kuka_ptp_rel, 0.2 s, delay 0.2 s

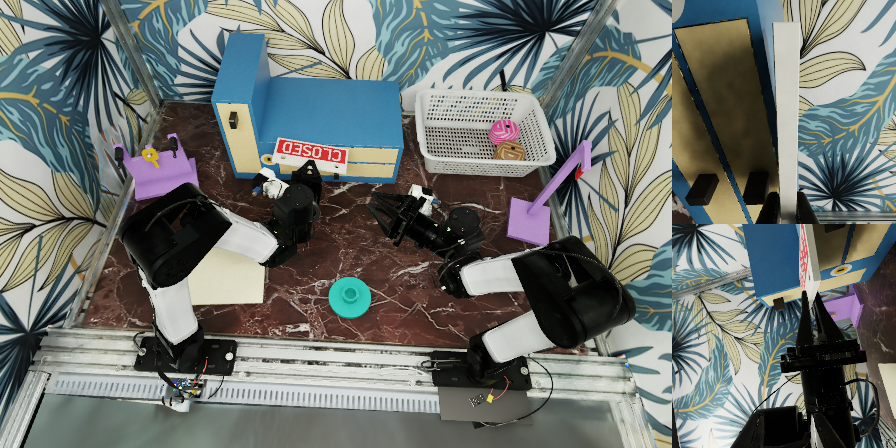R joints 25 84 16 72 -33 106, 285 -69 188, 53 85 5, -19 18 -97, 26. L joints -44 103 39 59 -41 -87, 396 74 157, 100 -6 -8, 7 -11 99, 7. Camera -173 6 848, 52 0 -86, 4 -100 2

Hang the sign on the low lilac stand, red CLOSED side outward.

R: GRIP(25.8)
L: PTP_REL {A1 3.76, A2 -10.17, A3 -6.40, A4 -6.89, A5 9.08, A6 5.00}
L: GRIP(0.0)
